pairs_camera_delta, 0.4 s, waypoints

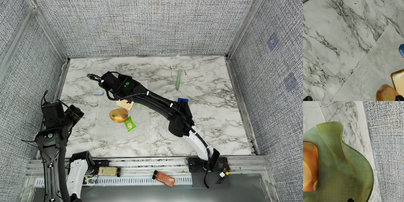R -133 -105 933, 0 -39 92, 23 -89 -38, 7. L -370 72 835, -16 -20 97, 67 -74 -4, 82. Camera 965, -1 -50 -87

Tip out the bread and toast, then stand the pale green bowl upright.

R: position x=+47 y=-41 z=-6 rotation rx=+3.7 ry=+6.2 rz=-2.2 grip=-7 | L: position x=+0 y=+0 z=+0 grip=+1
